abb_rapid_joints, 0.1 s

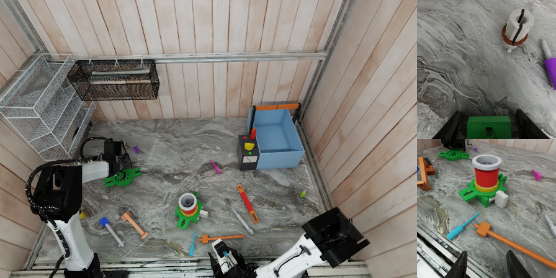R joints 115 66 17 -26 65 74, 73 -104 76, 77 47 -43, 52 -86 0, 47. L joints -2 116 64 0 -15 -19, 479 330 20, 60 24 -77, 37 -93 0, 63. Camera -115 -96 903, 63 1 -78, -2 -100 -3
T_ROB_R: MoveAbsJ [115.1,66.0,16.6,-26.4,64.7,74.4], vmax, fine, tool0;
T_ROB_R: g_MoveTo 46.6;
T_ROB_L: MoveAbsJ [-1.7,115.6,64.0,-0.5,-15.0,-19.3], vmax, fine, tool0;
T_ROB_L: g_MoveTo 62.6;

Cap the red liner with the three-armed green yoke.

T_ROB_R: g_MoveTo 47.0;
T_ROB_L: MoveAbsJ [-1.7,115.6,64.0,-0.4,-15.1,-19.3], vmax, fine, tool0;
T_ROB_L: g_MoveTo 62.4;
